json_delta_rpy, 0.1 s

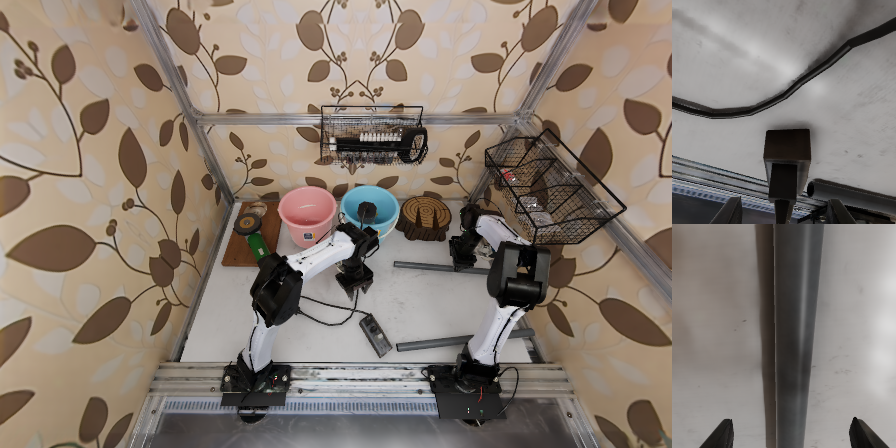R 369 -370 64, 0 0 -100, -100 9 0, 61. L 223 2 108, -28 -15 -95, 50 -87 -1, 46. Camera -126 64 888, 63 1 -77, 0 -100 -1

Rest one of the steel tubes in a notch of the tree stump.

{"right": {"position": {"x": 0.3, "y": -0.3, "z": 0.4}, "grip": 0.65}, "left": {"grip": 0.50}}
